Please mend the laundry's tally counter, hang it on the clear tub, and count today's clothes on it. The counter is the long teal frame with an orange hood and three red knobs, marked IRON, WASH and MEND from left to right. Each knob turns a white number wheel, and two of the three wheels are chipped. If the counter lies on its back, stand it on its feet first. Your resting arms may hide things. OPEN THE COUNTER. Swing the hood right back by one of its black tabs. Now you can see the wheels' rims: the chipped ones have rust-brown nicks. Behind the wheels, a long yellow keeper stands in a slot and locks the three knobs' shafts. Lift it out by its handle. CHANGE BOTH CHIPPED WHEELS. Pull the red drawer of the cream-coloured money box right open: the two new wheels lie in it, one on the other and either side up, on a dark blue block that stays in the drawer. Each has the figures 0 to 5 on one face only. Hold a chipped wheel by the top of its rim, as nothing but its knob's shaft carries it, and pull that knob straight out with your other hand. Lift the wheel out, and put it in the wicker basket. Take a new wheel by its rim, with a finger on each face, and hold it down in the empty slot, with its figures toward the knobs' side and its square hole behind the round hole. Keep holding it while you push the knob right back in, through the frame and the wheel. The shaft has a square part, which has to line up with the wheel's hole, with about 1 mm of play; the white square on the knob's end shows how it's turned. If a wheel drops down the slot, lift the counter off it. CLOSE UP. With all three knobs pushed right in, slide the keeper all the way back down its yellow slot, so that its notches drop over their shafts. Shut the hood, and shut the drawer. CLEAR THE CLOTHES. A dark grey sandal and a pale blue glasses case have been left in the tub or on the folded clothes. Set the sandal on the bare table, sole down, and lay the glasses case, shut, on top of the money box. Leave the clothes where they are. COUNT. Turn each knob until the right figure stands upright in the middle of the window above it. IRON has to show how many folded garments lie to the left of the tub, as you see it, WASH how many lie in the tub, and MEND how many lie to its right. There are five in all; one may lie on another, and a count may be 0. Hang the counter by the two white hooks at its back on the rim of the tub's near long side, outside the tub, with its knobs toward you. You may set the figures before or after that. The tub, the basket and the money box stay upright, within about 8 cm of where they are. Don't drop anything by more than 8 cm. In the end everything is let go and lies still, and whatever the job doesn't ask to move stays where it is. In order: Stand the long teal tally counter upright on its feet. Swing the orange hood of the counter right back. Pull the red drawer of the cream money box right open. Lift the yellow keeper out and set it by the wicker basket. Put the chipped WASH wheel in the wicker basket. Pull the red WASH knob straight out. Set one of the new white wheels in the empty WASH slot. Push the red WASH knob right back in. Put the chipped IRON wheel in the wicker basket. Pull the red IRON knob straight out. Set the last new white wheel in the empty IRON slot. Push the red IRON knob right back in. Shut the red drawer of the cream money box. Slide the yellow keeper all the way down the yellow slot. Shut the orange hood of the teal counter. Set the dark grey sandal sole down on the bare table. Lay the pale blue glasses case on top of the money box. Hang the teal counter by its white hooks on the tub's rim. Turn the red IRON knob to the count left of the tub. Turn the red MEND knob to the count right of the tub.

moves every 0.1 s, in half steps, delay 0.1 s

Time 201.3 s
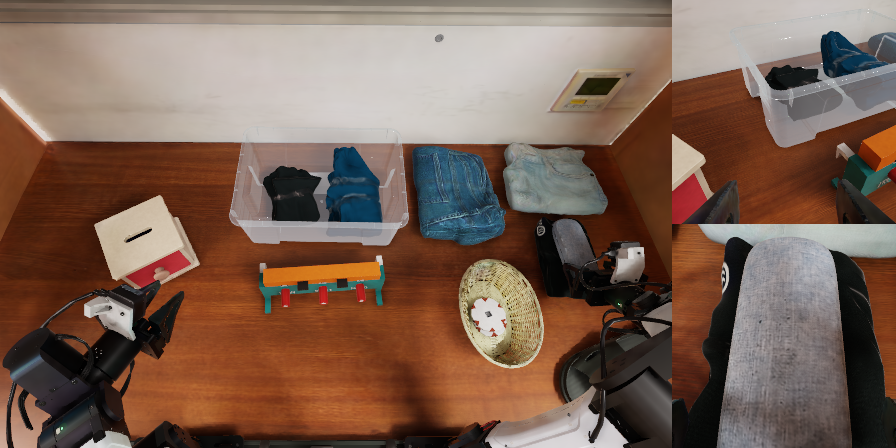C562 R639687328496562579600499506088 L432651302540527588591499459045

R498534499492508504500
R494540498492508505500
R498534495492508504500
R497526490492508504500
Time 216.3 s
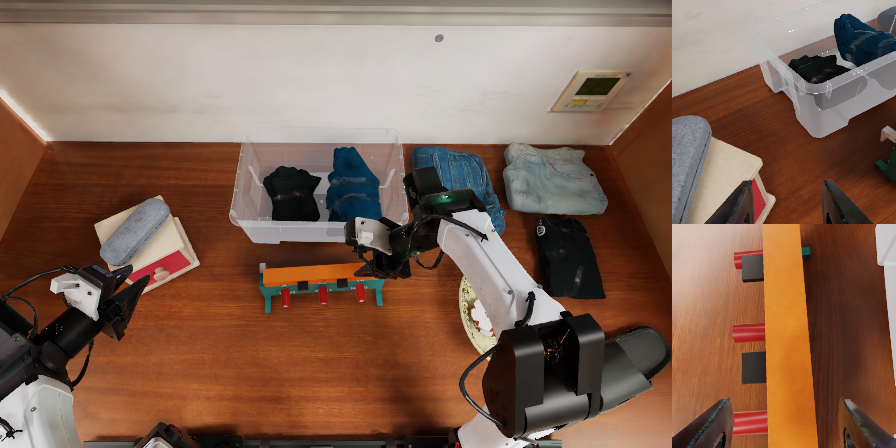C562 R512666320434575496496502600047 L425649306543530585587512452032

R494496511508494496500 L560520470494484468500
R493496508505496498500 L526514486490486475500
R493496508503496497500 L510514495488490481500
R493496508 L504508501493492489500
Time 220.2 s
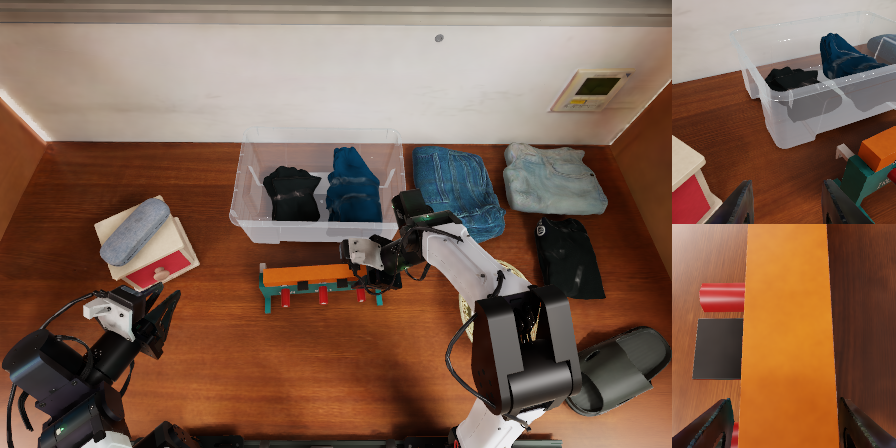C562 R511685320436576494493501600047 L432651302540526588591499459032

hold
R499500502501500503467
R499500504503500503467
R499478504504500501484
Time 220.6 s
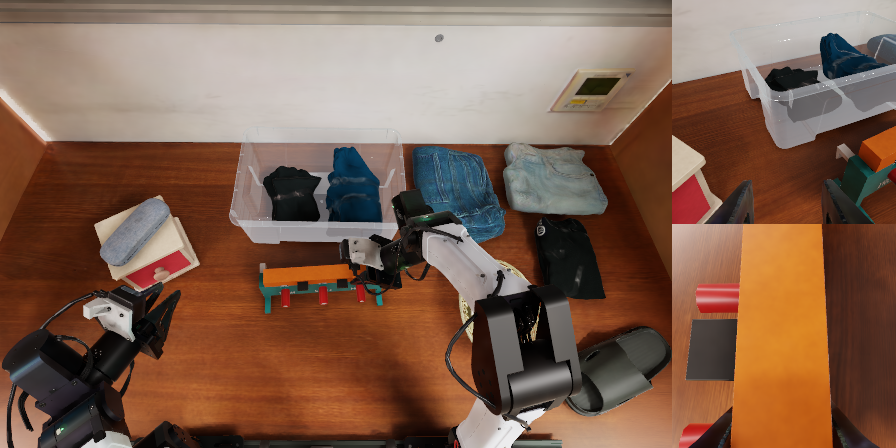C562 R511685320435576495493501600030 L432651302540526588591499459032

R498460506506500502485
R493422508503502503485
R489386513503506503485
R482346521502510505490
R477362528509510510490
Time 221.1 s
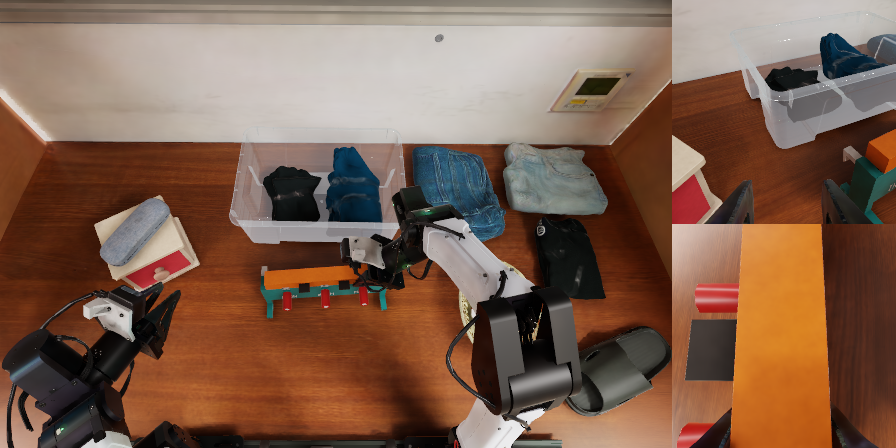C562 R512679318439579489495510599030 L432651302540526588591499459032

R473346522509512512490
R476370525500514511490
R477384541498512510490
R480420555502510511490
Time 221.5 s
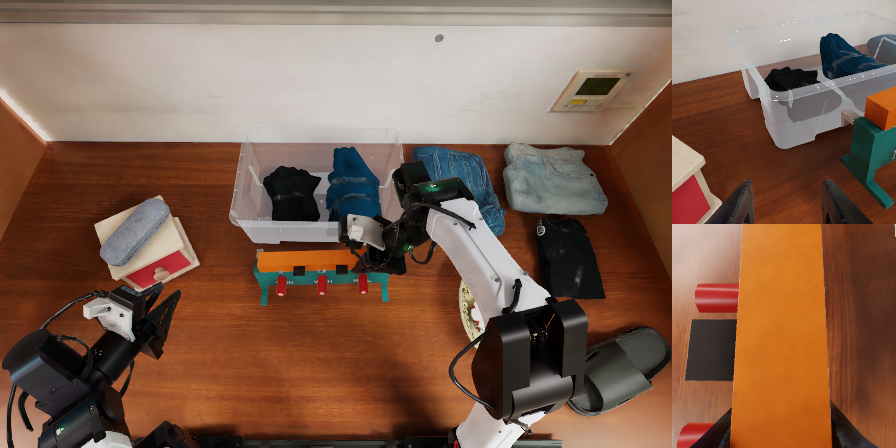C562 R510663322439579491501511599030 L432651302540526588591499459032

R484458550498506510490
R488476540496504511490
R490470535500504511490
R490462533506504513490
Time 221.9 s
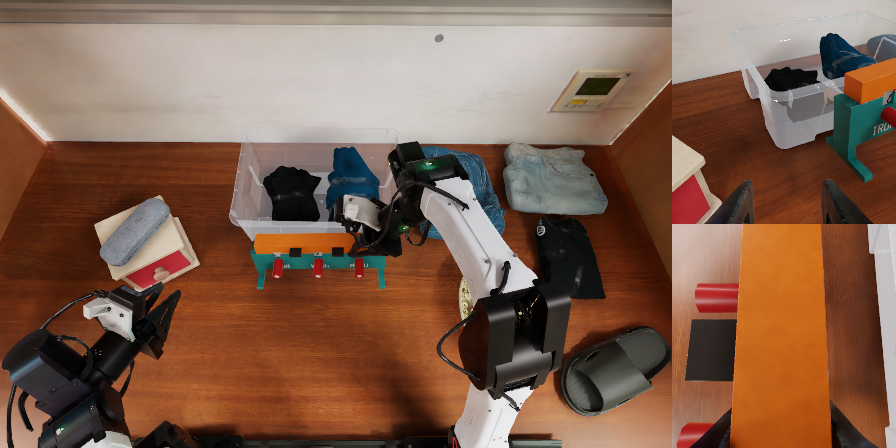C562 R509665328440579488502516599030 L432651302540526588591499459032

R492456529506504513490
R494458528506502513490
R494460530504502512490
R494462530506502513490
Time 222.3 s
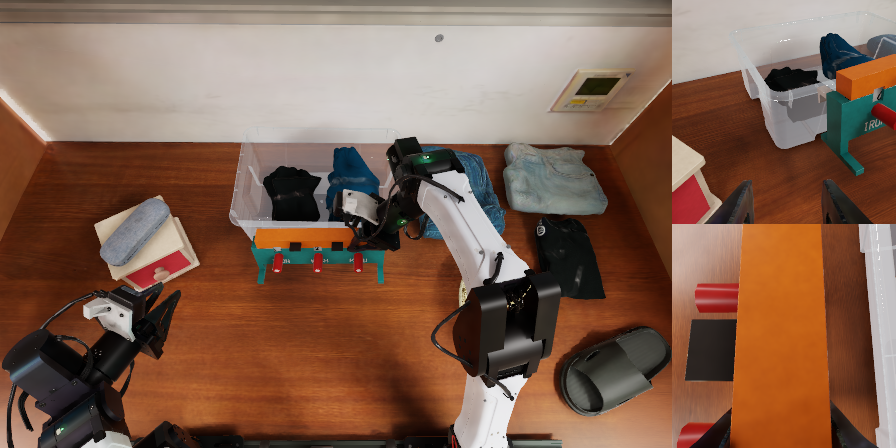C562 R509665330440579487503518598030 L432651302540526588591499459032

R491460524506502513490
R492456516508502513490
R491454514508502513490
R491454512508502513490
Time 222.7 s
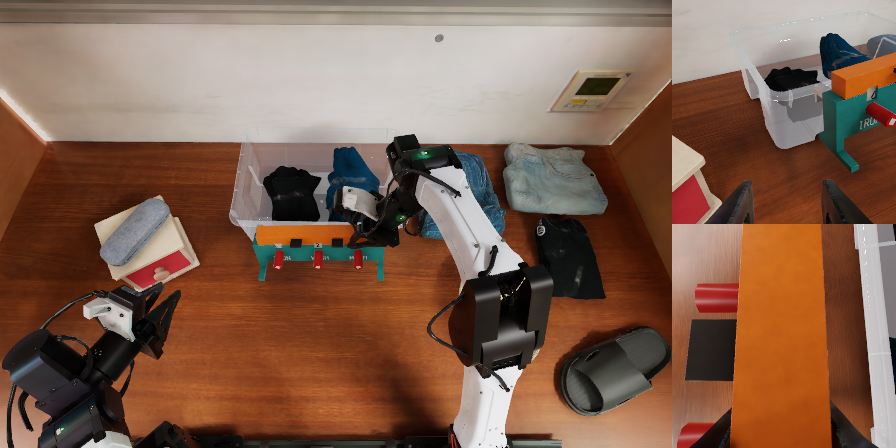C562 R509666332440579487503518598030 L432651302540526588591499459032

R491454512508502513490
R491454512508502513490
R492460510508500513490
R494470504505500510490
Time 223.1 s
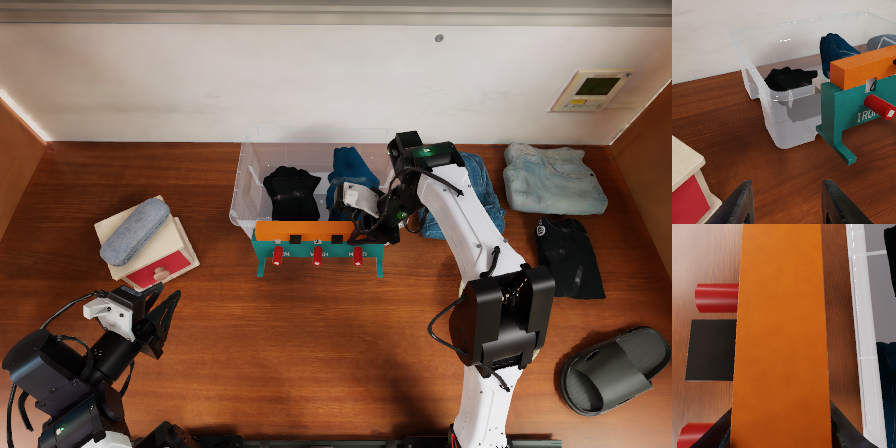C562 R509663333437577489503516599030 L432651302540526588591499459032

R496478501504500508490
R498486499
R499490497
R501490498
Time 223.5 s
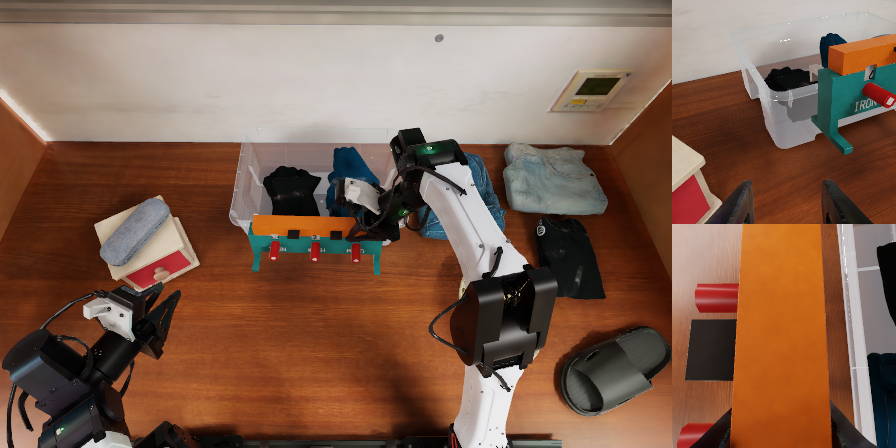C562 R508661334435575489503516599030 L432651302540526588591499459032

R501492498
R501492498
R501492498
R501492498
R501494498
hold
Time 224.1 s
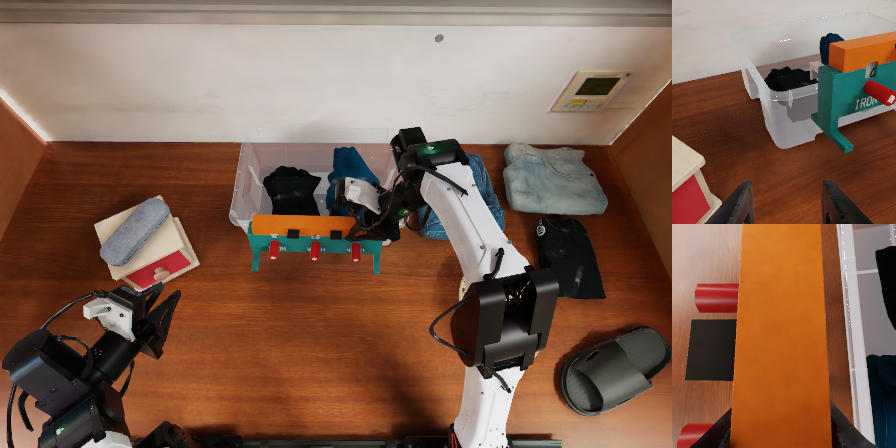C562 R508660334435575490502515599030 L432651302540526588591499459032

hold
R501504498
R501504498
R501504498
R500504500
R500504500
R500504500
R502504501
R500504500
R500506511
R500508523
R501512528498500499490
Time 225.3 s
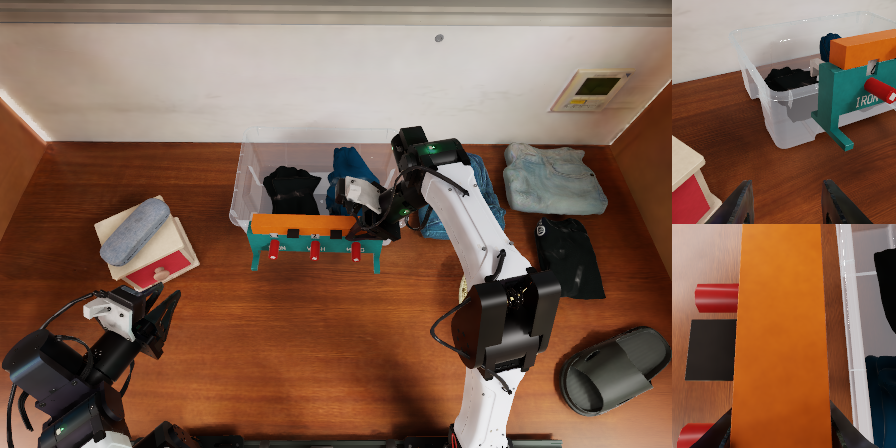C562 R508659334435575490502515599030 L432651302540526588591499459032

R501524532496500501490
R502542518492498499490
R499548508494498500490
R498540506
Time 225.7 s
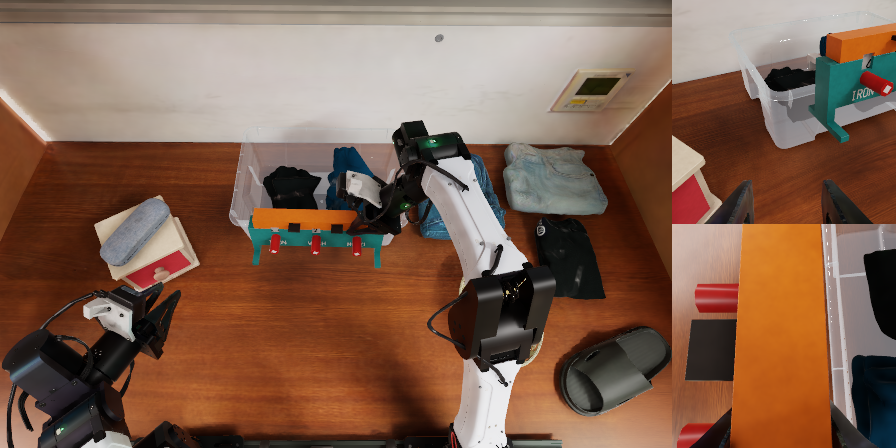C562 R508660336435575491502514599030 L432651302540526588591499459032

R498542499
R499540497498500499490
R499540497
R499530497504500499490
